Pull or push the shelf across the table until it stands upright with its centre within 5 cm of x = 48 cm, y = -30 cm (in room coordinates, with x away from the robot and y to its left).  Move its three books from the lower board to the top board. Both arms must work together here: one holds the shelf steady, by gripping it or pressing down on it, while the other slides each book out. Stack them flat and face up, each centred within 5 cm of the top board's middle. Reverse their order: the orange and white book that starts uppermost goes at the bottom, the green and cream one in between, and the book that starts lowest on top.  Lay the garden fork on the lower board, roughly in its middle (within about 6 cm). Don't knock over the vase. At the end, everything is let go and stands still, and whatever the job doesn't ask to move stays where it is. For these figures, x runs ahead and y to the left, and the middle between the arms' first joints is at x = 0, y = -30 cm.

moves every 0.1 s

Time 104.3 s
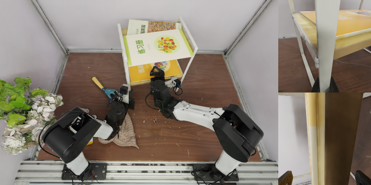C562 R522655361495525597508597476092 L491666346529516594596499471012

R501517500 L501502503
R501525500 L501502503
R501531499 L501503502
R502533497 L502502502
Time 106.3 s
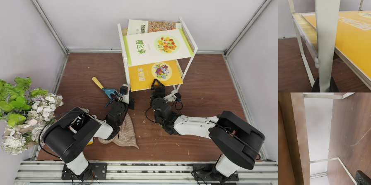C562 R523661346494520598506598480093 L491666346529516594596499471012

R511476491512498501500 L501502502
R510472493518497504500 L501502502
R507465496521497507500 L501502503
R504470498517497506500 L501502502
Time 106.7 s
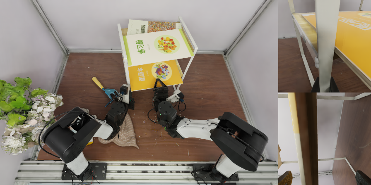C562 R524655345491508599505600493093 L491666346529516594596499471012

R503480498511498504500 L501502502
R503489497506499502500 L501502502
R502495496503499502500 L501502503
R502499496 L501502503
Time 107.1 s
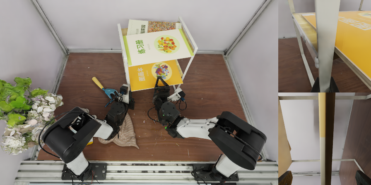C562 R525651346491501600503600499093 L491666346529516594596499471012

R502501496 L501502502
R502502496 L501502502
R502502496 L501502502
R502502496 L501502503
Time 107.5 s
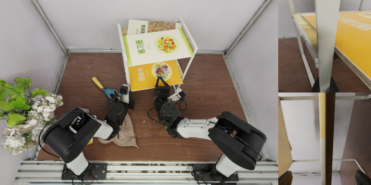C562 R525651346491500600502600500093 L491666346529516594596499471012

R501502497 L501502502
R501502497 L501502502
R501502497 L501502502
R501502497 L501502502
R501502497 L501502502
R501502497 L501502502
R501502497 L501502503
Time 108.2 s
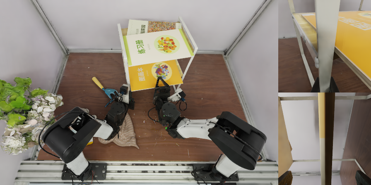C562 R525651345491500600502600500093 L491666346529516594596499471012

R501501497 L501502503
L501502502
L501502502
R499498499 L501502502
R499498499 L501502503
L501502502
L501502502
L501502502
L501502503
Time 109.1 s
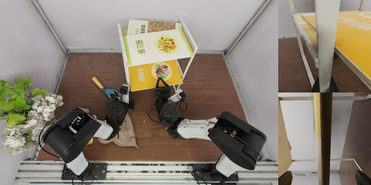C562 R525651345491500600503600500093 L491666346529516594596499471012

R500499499500500500460 L501502503
R500499500500500500460 L501502502
R501499500500500500460 L501502502
R500499500500500500460 L501502502
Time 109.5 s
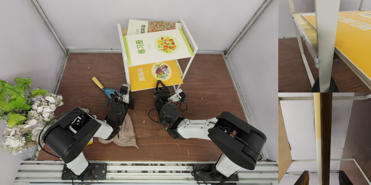C562 R525651345491500600503600500035 L491666346529516594596499471012

R500499500500500500460 L501502502
R500499499500500500476 L501502502
R500500500500500499494 L501502502
L501503502
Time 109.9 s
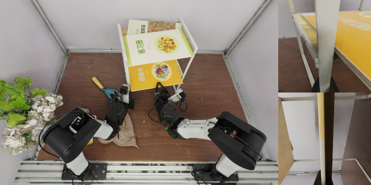C562 R525650345491499600501600501004 L491666346529516594596499471012

R500502500 L501502503
L501502503
R503499489 L501502502
R505497479 L501502502
R510494467499499498497 L501502502
R510490459 L501502503
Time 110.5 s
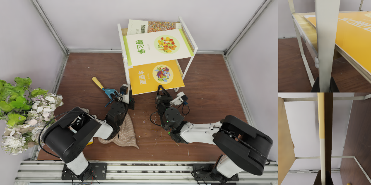C562 R527650340489500599501600500004 L491666346529516594596499471012

R508490469 L501502503
R508487470 L501502502
R509484468 L501503502
R510484469 L501502502
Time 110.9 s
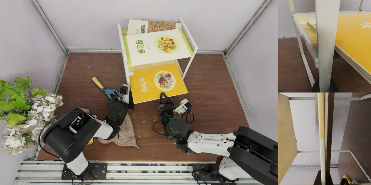C562 R529648328487501599505600499004 L491666346529516594596499471012

R511480466501502502497 L501502502
R511478465501503503497 L501502502
R512475460502503504497 L501502502
R510477471502503504497 L501502502
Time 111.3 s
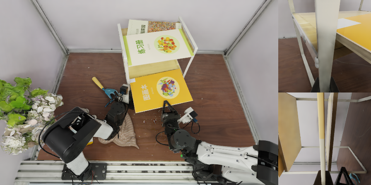C562 R531644316487502599506600499004 L491666346529516594596499471012

R511478471502503504497 L501502502
R511479468501503504497 L501503503
R512478460501503504497 L501502503
R511480471501503504497 L501502502
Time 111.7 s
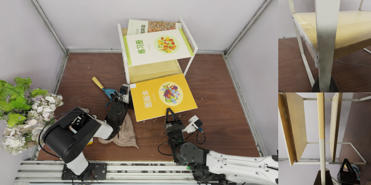C562 R532639305485500599505600501004 L491666346529516594596499471012

R514474468501505503497 L501502502
R516468461500505502497 L501502502
R515449464500504502497 L501502503
R516434477501506503497 L501502502
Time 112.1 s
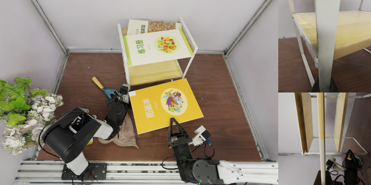C562 R533630292483498599503600502004 L491666346529516594596499471012

R513423492501507502497 L501502502
R510421497501506500497 L501502502
R506420499 L501502503
R505420500501501499497 L501502503
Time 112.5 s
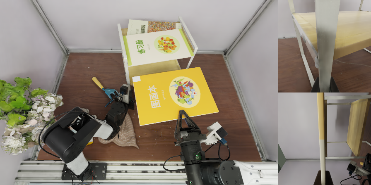C562 R535606292490497599500600503004 L491666346529516594596499471012

R502433510 L501502502
R499446521502500497497 L501502502
R495468533502499496497 L501502502
R488485539501496496497 L501502502
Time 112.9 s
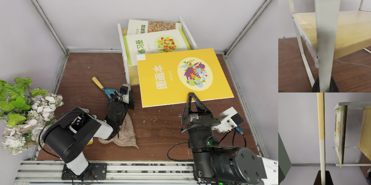C562 R537589299495496600501600504004 L491666346529516594596499471012

R482497541500494497497 L501502502
R479499541500492499497 L501502502
R481497541500492503497 L501502502
R484492541501492506497 L501502502
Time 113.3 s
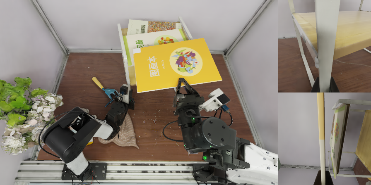C562 R533594314494498600510599502004 L491666346529516594596499471012

R488487528501493508497 L501502502
R489483528502494509497 L501502502
R490481531503495509497 L501502502
R491480537503496510497 L501502503
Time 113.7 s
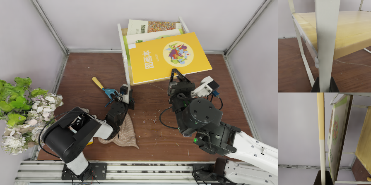C562 R530596325491501600511599500004 L491666346529516594596499471012

R494481530504497510497 L501502503
R493478523504496511497 L501502503
R494473518505497511497 L501502502
R497470518506498512497 L501502502
